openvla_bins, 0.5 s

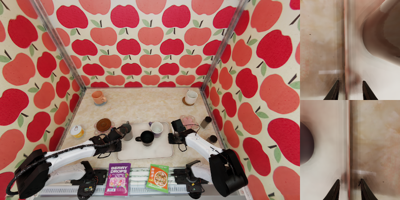R 153 278 872, -19 38 90, 98 7 18, 35. L -215 313 839, 14 35 93, 98 -14 -10, 36. Camera 868, 1 -64 -77

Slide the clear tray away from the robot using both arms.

128 128 129 128 128 128 88 128 128 129 127 128 128 88
